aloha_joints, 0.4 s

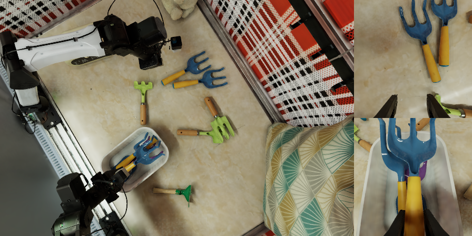R joints 76 70 40 -40 40 64, 164 -94 100, 68 10 -73, 10 -99 -4, 23. L joints -13 120 108 -55 4 8, 485 182 125, 36 -15 -92, -37 -93 0, 37. Camera 401 -72 892, 3 5 -100, 85 -52 0
[-0.227, 2.101, 1.878, -0.958, 0.066, 0.144, 0.42, 1.332, 1.220, 0.690, -0.697, 0.694, 1.110, 0.26]

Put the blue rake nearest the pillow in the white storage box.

[-0.227, 2.101, 1.878, -0.958, 0.066, 0.144, 0.44, 1.362, 1.205, 0.652, -0.664, 0.755, 1.146, 0.00]
